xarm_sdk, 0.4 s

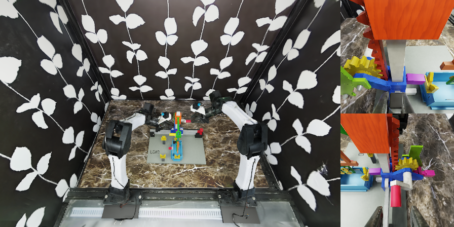R 406 -87 186, 2 78 -62, 100 -1 1, 33. L 384 58 130, 0 -91 -42, -100 1 -1, 14. Camera -124 59 883, 63 0 -77, 1 -100 1
right.set_servo_cartesian([405.6, -87.1, 185.7, 178.7, -51.6, 90.6])
right.set_gripper_position(307)
left.set_servo_cartesian([383.7, 57.8, 130.4, -178.7, -65.5, -91.6])
left.set_gripper_position(129)

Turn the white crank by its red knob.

right.set_servo_cartesian([404.2, -88.8, 184.7, 179.6, -51.2, 89.7])
right.set_gripper_position(312)
left.set_servo_cartesian([383.6, 57.5, 130.4, -178.4, -65.7, -91.6])
left.set_gripper_position(109)
